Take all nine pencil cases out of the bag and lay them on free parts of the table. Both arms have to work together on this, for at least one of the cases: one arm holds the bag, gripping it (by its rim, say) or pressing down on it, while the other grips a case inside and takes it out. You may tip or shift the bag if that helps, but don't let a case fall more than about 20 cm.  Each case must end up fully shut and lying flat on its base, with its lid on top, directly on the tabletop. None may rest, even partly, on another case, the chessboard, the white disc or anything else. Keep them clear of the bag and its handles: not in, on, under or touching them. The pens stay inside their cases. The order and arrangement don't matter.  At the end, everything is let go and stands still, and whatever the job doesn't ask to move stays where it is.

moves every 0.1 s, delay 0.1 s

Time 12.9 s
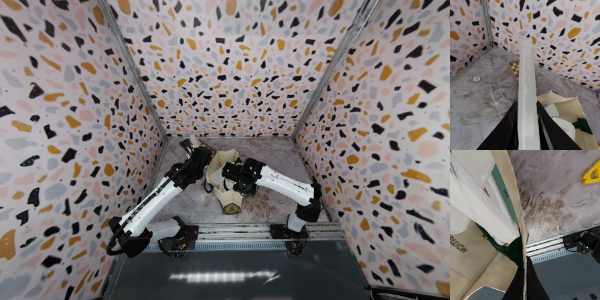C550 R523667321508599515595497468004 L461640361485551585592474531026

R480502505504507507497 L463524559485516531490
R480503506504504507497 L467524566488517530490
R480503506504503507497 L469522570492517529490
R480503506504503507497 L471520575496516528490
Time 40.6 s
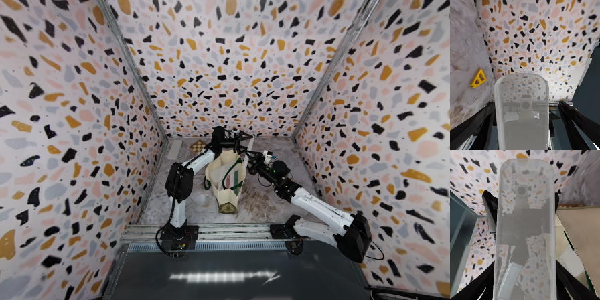C550 R526640357433504574503600497075 L535639379600502502502400502093

R546504517501509482500 L454498492504499506500
R534517544499511471500 L474503487504499510500
R526522557498510465500 L489513482503500514500
R527527564497509462500 L498519483502498517500
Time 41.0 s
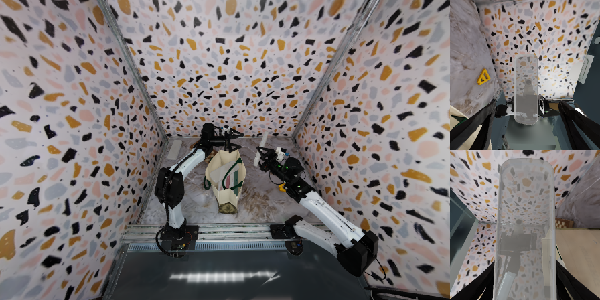C550 R541637364443509582515599500075 L522633377600505505505400495093

R532529564496508461500 L500520485503497519500
R541527562497507461500 L502517481506496522500
R545528562496505460500 L501514478508495524500
R552535559493504460500 L499514474510493528500
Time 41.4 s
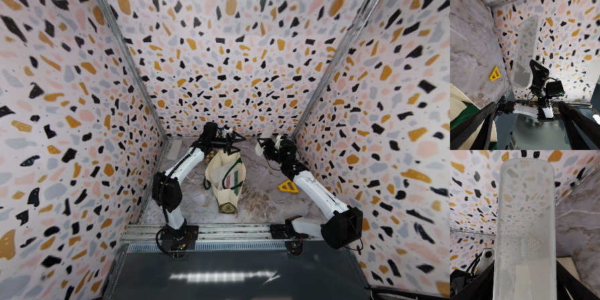C550 R551645385460531586549587491075 L523635371597521508522403490093

R557541557490502460500 L498516471511492531500
R563545551488501462500 L497519470512491535500
R567548547486500463500 L495521471512489537500
R570551539484498465500 L493526473512488539500
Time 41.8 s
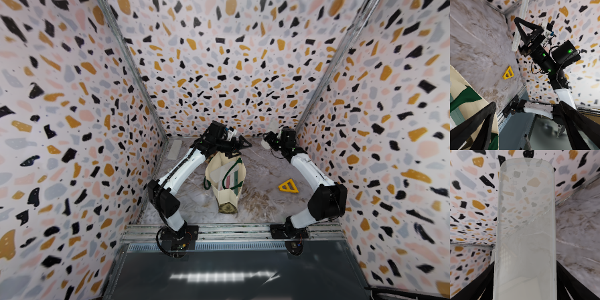C550 R569656405477550583575564482075 L527633360589543517546414479093

R572553534483497467500 L491530475512487540500
R574556527482495470500 L489534478513487541495
R575558521480494472500 L488536481514486541495
R575561514479492474500 L488543486514485542493
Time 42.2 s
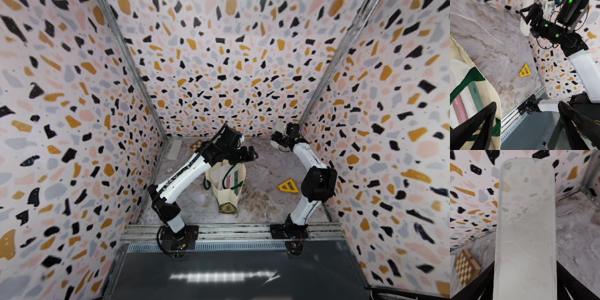C550 R592670418494566574590536475075 L529634347571564531571436471090

R575562509478491476500 L489549489513485543493
R572566500477490479500 L490553491513484544493
R570569495477490482500 L489551490514483543493
R550569491481491487500 L487546489516483542493
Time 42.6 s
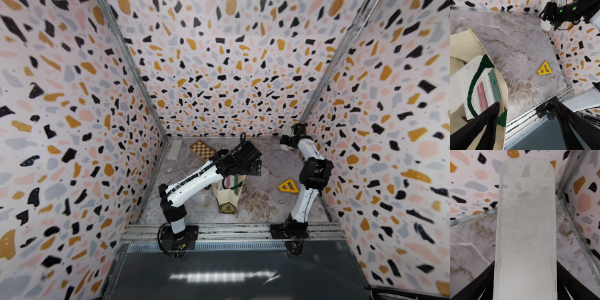C550 R615687423505579561597512477075 L532641338544577546590468470080

R532567490486493491500 L486542488517484542493
R513562491491494495500 L483531497513486532493
R503561495495496497500 L480523505509489523493
R502555499497497498500 L476515511505491516493
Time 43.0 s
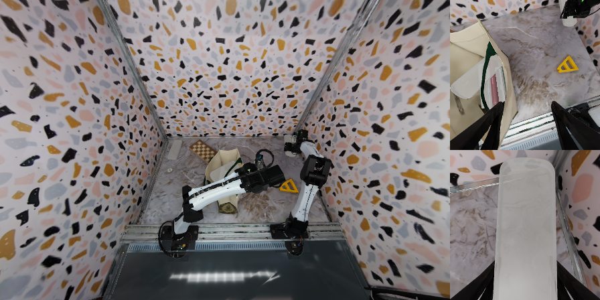C550 R626705420509586551598501481075 L534650331517579559597498475070

R503548501 L481509512504493511493
R503532502 L486509510503495509493
R503520501 L489510509502496509493
R503513500499500500517 L491510508501497508493
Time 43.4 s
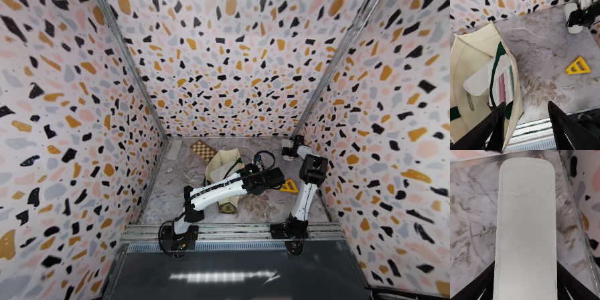C550 R626715420509586550599500483075 L531651332509578562598505479060

R502514497498500500517 L495510505500498506493
R501515495497500500511 L499507502500499503493
R501516494496500500500 L500503500500500501493
R501516493496500501500 L501502499500500500493
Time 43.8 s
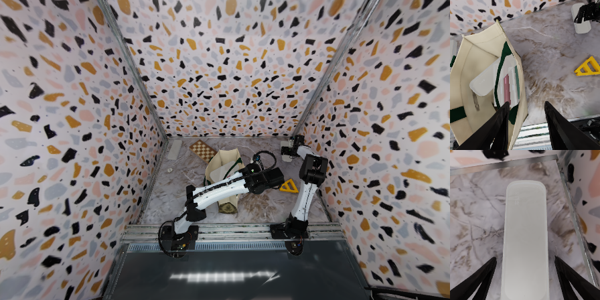C550 R627715421510585552599499483091 L529653334503578563598510482049

R501514494496500501500 L501502499500500500493
R500511495497500501500 L501502499500500500494
R499505497 L501502499
R499501498
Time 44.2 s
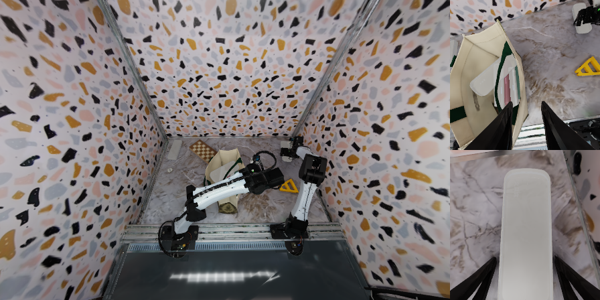C550 R626718420509586550599499484091 L529653334503578563598511482040

hold
L502499499
L502498499
R499478494 L502498499
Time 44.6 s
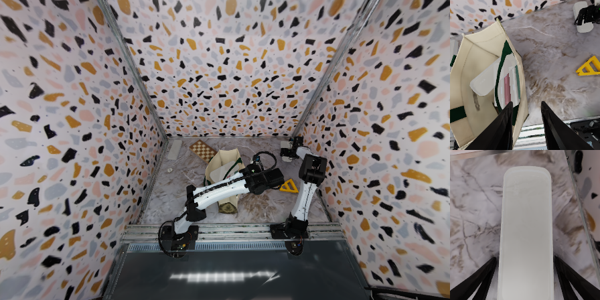C550 R626719420509586550599499484091 L529654334502578563598511482040

R499457489 L501498500
R508439477499501499500
R517423469501502498500
R532420458501504497500
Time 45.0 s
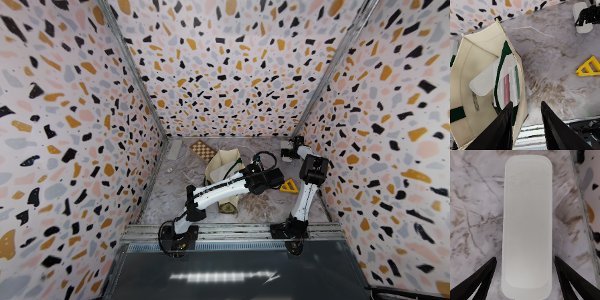C550 R626714415508589545599500484091 L529654334503578563598511482040

R541429446500505498500
R540446434496505499500
R534459426493504500500
R524464424492503501500
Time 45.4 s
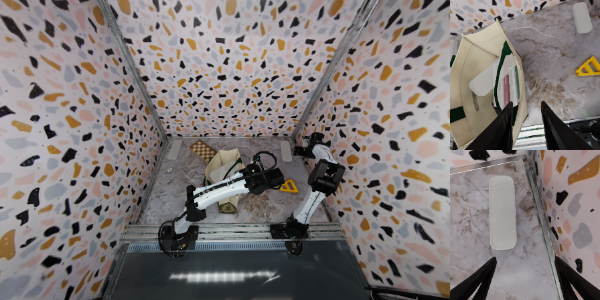C550 R640694399514589544597497476091 L529654334503578563598511482040

R517463424493502501500
R511462422495502501500
R507462420495502501500
R500465418495502502500
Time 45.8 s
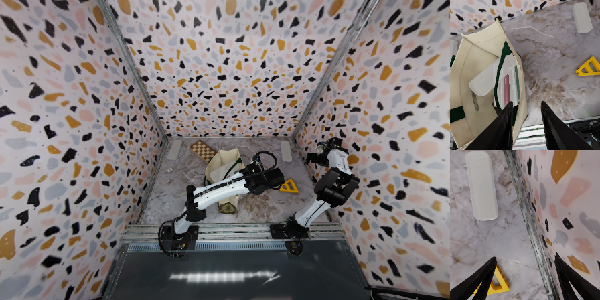C550 R649685375516592535595495470091 L529654334503578563598511482040

R494468418495502503500
R485473418495502504500
R479476418495502505500
R471479419495502505500
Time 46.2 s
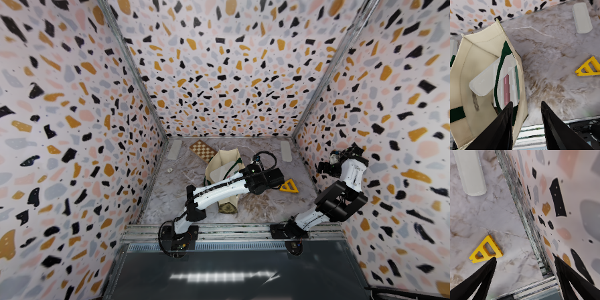C550 R650676349517594529593495464091 L529654334503578563598511482040

R465482420495502506500
R456486423495502507500
R450489426496502508500
R459493452498500506500
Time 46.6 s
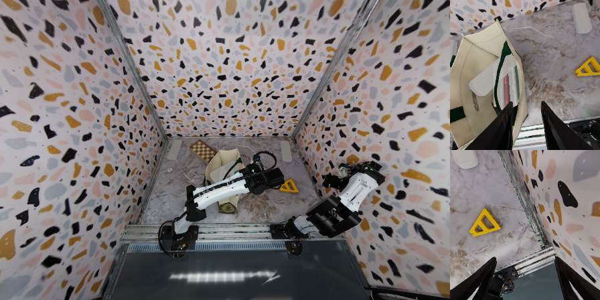C550 R643671323515596523591496458091 L529653334503578563598511482040

R472496476499498505500
R483499495500496504500
R490500500501497503500
R492499501501498502500
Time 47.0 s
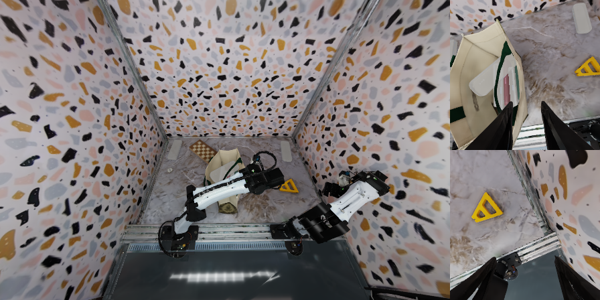C550 R636670314513597520590497457091 L529653334503578563598511482040

R493499501502498502500
R494499501
R495499501
R497498500
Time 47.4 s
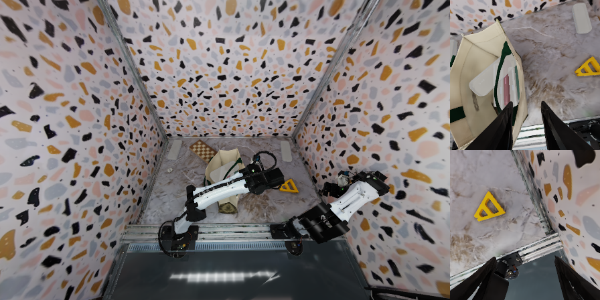C550 R635670314510597521591499458091 L529653334503578563598511482040

R498498500
R499498499
hold
hold
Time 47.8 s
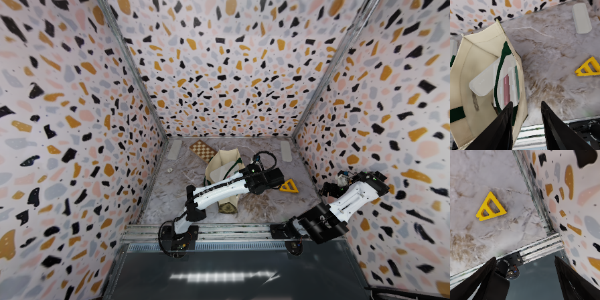C550 R634669314510597522591500459091 L529653334503578563598511482040

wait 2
L498512508497500504500
L496524517495499508500
L494533523494499511500
L496536521493499511500
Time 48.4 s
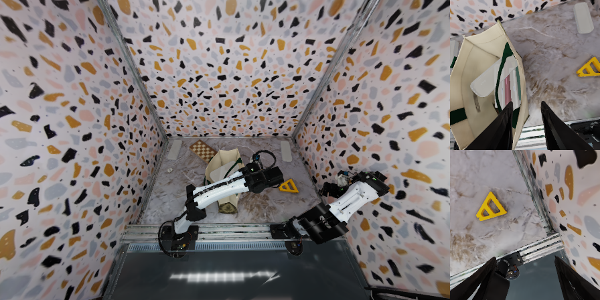C550 R634669314510597522591500459091 L528654336501578563598512483040

L499540516493500511500
L502538511493501509500
L501535511494501507500
L501530509494501506500
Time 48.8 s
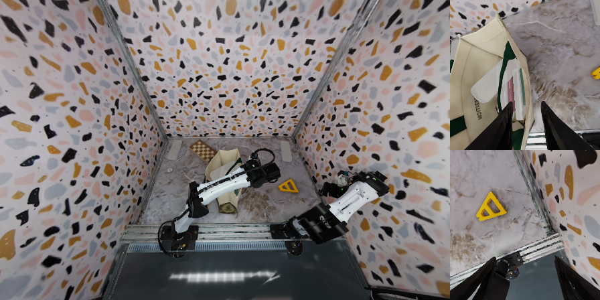C550 R634669314510597522591500459091 L526661342494579560597519484040

L501527508495501505500
L502525507495501504500
L502526506495501504500
L501525507496500504500
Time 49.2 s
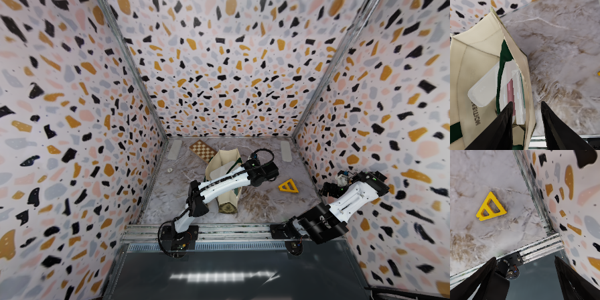C550 R634669314510597522591500459091 L526664344493580559596521483040

L500525507496500504500
L500525506496500504500
L500524506496500504500
L500520504496500503500
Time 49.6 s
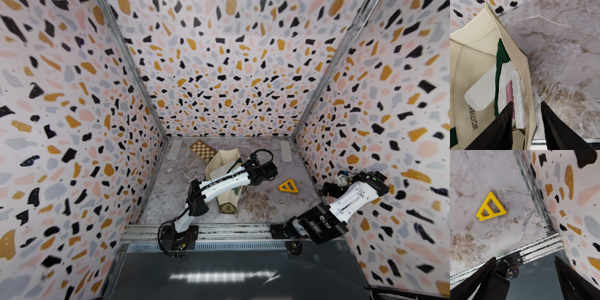C550 R634669314510597522591500459091 L526667346492580559596522483040

L500518503496500503500
L500517501496500503460
L500517501496500503460
L499517501496500503483
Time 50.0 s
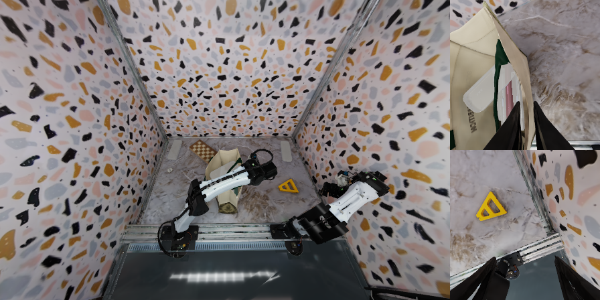C550 R634669314510597522591500459091 L526667347491580560596523483012

L503519500494500501494
L503519499494500501494
L503518499494499500494
L503518500494499500494
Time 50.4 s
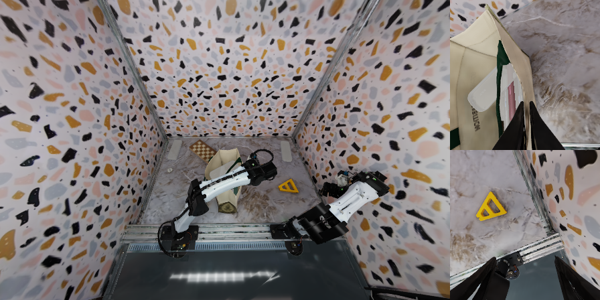C550 R634669314510597522591500459091 L525667347490579560595525482007

L503518500494499500494
L503518500494499500494
L503518500494499500494
L503518500494499500494
L503518500494499500494
L503518500494499500494
L503518500494499500494
L497498499497500495494
L490478498500502490494
L484460497502503484494
L482445496503505478495
L486437495503506473495
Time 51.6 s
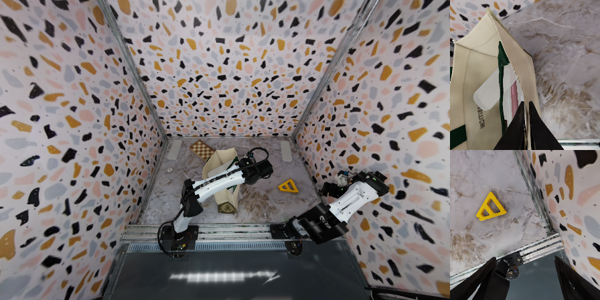C550 R634669314510597522591500459091 L521663346495580560596520481005

L483431498506506473496
L488439509508502473496
L496450517508499473496
L507463522507497472496
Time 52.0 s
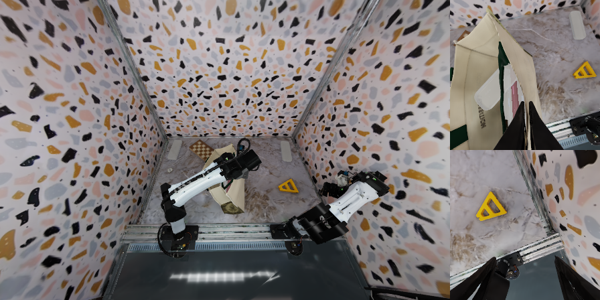C550 R634669314510597522591500459091 L516649344516580558598495479005

L516469524507496470496
L518467523508495467496
L517459523510494463496
L514447523512493460496
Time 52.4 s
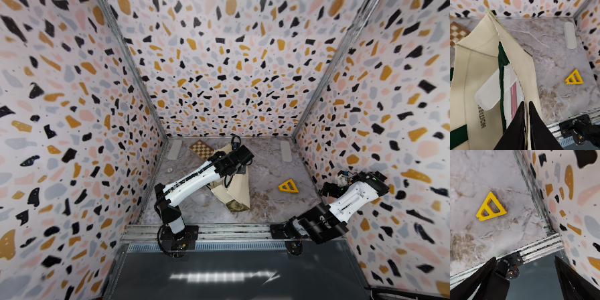C550 R634669314510597522591500459091 L516651349525579556597481484005

L513437524514493458496
L516433527515493456496
L519432528515493455496
L525437532515494455496
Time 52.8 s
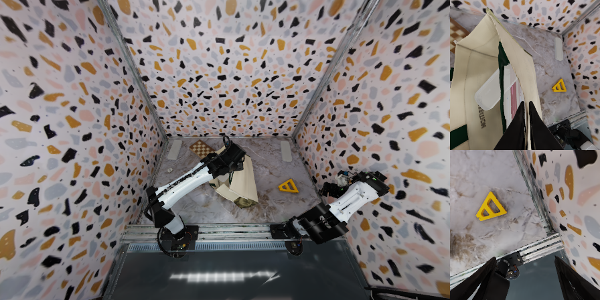C550 R634669314510597522591500459091 L515650354537572559592461491005

L530439534515495454496
L532441535516495452496
L528436527516497458496
L524429519517498464496
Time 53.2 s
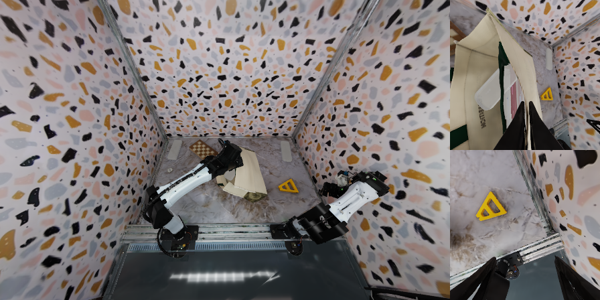C550 R634669314510597522591500459091 L519653361546563563582443497005

L520430513516499470495
L522436518516499466495
L528444525516498462495
L532448530517498459495
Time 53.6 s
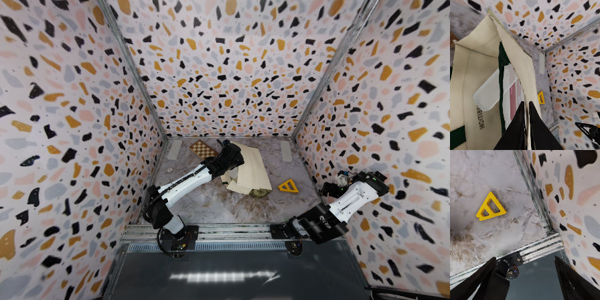C550 R634669314510597522591500459091 L521652364551556565575434498005

L531448527516498462495
L532452524514499466495
L531455520513500470495
L529457517512501472495
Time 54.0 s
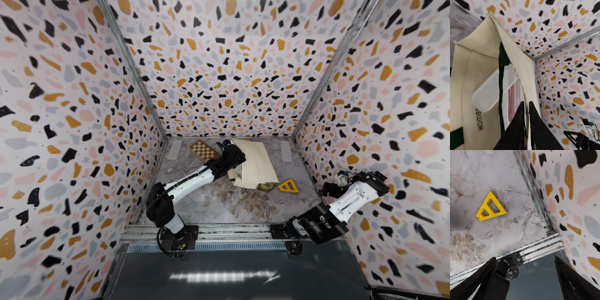C550 R634669314510597522591500459091 L526652370557544570564423497006

L526459514512501474495
L523460511511501476495
L522461509510501477495
L521461508510501478495
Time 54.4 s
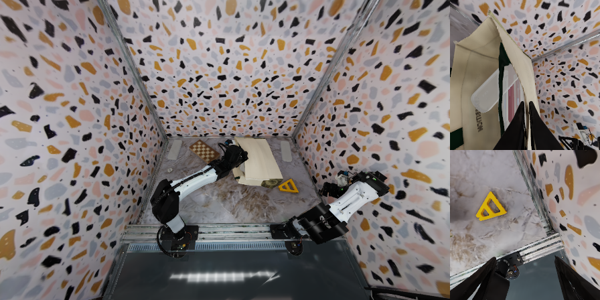C550 R634669314510597522591500459091 L530653373559537572557418495006

L520462508510501478495
L519463508510502479495
L518463506509502480495
L515462504509502481495
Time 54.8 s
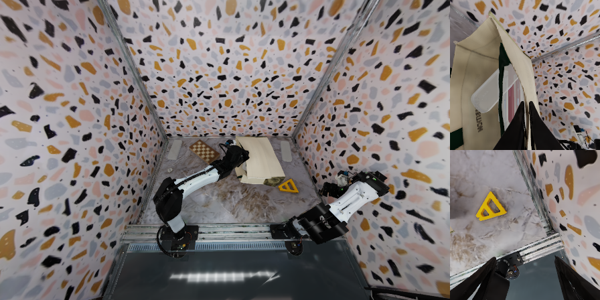C550 R634669314510597522591500459091 L533654375560534573554416495006

L513462503509502482495
L512461502509502483495
L512461502508502483495
L512461502508502483495
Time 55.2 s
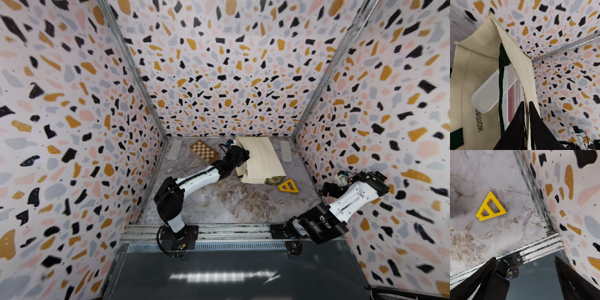C550 R634669314510597522591500459091 L533654376560533573553415495006

L512462502509502484495
L511461502509502485495
L510461501510502486495
L507461502510501487495
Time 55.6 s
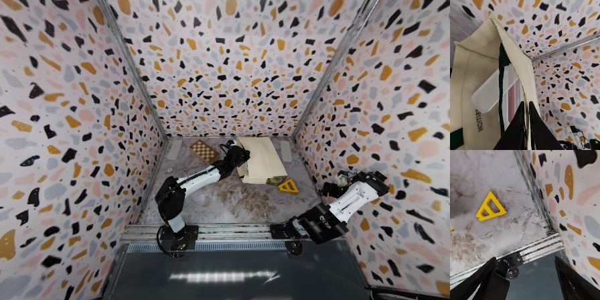C550 R634669314510597522591500459091 L534654376562532572550414496006

L505461503510500487495
L503461505511499488495
L502462506510499489495
L500466506509498490495
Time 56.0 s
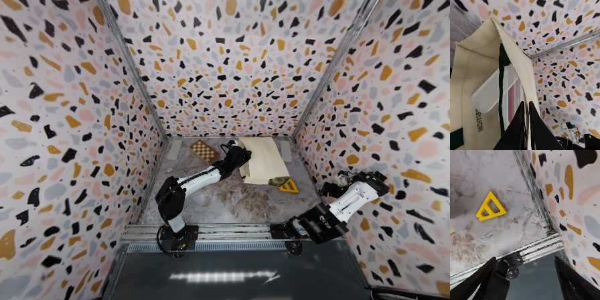C550 R634669314510597522591500459091 L536653375565529571547412494006

L500471505508499492495
L500475503507499494495
L500479502505499495495
L499482502505499496495
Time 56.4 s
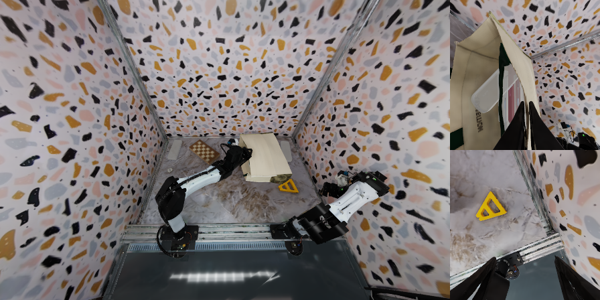C550 R634669314510597522591500459091 L537649375566524572543410491006

L499483501504499496495
L499483501504499496495
L500483501504500496495
L500484501504500496495
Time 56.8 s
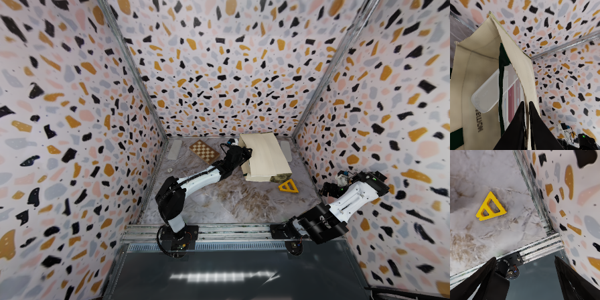C550 R634669314510597522591500459091 L537649376565524572543410491006

L501484500504500496495
L501484500504500496495
L488488493505500494495
L475492486505500492495
L493498503505500490495
L518506527504500490495
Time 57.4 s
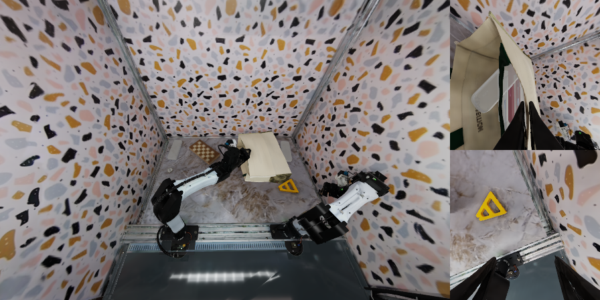C550 R634669314510597522591500459091 L533647373566520573540409488006

L504514517504500490495
L477522494502500490495
L484525500501500491495
L511519521501500491495
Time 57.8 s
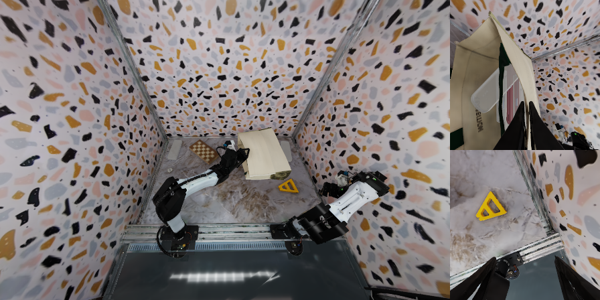C550 R634669314510597522591500459091 L531651375566513574534407486006

L515504520503501490495
L501499505503501491495
L490498494502501494495
L490500494501501495495
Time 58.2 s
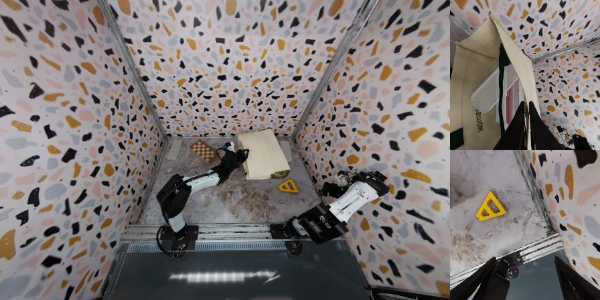C550 R634669314510597522591500459091 L533654378566509575530406485006

L495500498501501496495
L496502500501501496495
L496504500500501497495
L496505500
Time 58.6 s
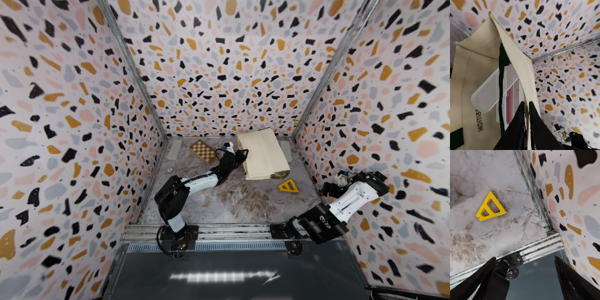C550 R634669314510597522591500459091 L532653377566507575528405484006

L497504500
hold
L500495499502500497495
L500492500502500497495
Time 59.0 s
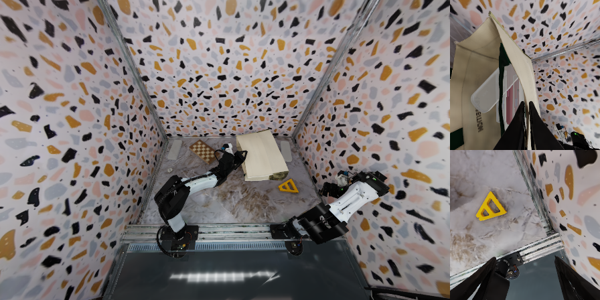C550 R634669314510597522591500459091 L531656377566509574529405486006

L500492500502500497495
L501491500503500497495
L500491500503500497495
L500491500503500497495
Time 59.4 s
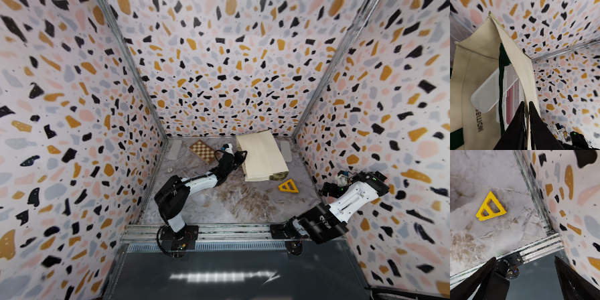C550 R634669314510597522591500459091 L531656377566509574528405486006

L500491500503500497495
L487493490503500495495
L474495480503500493495
L497496502503500492495
L529493531504500490495
L512490517506500488495
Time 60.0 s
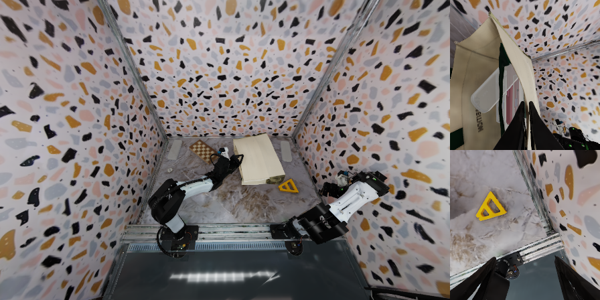C550 R634669314510597522591500459091 L527659374567509574527404488006

L477494486505500488495
L486495493504500489495
L519489521504501489495
L523480523506501489495
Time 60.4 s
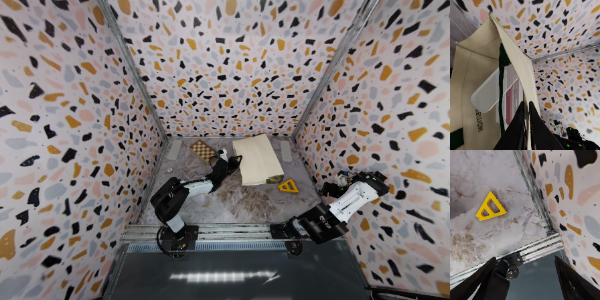C550 R634669314510597522591500459091 L525662375567506574521403488006

L503482505506500490495
L489487490504500494495
L491490492503500496495
L497488499504500496495
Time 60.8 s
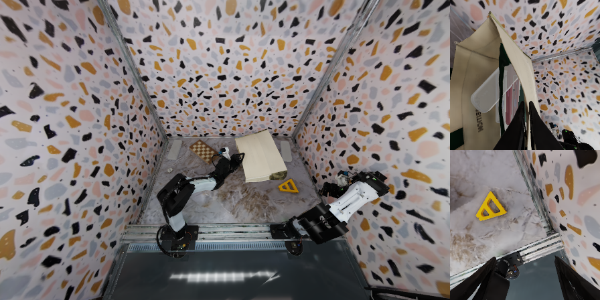C550 R634669314510597522591500459091 L527661377567500574516402486006

L499488501503500496495
L499489501503500496495
L499489501503500496495
L499489501503500496495
L500489501504500496495
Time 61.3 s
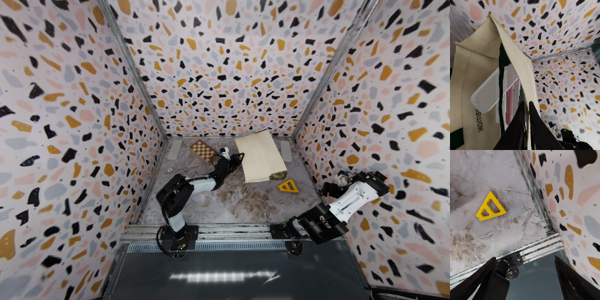C550 R634669314510597522591500459091 L527660377567500574515402486006

L500489500504500497495
L500489500504500497495
L500490500504500497495
L500490500504500497495
L486490495503500495495
L472491490503500494495
L502491502502499492495
L540488516503500491495
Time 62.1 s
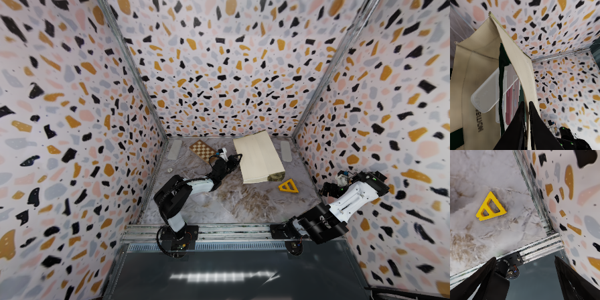C550 R634669314510597522591500459091 L523662376568500574514402487006

L519485508503500490495
L478490490502500490495
L490497493501500491495
L527494513501499492495
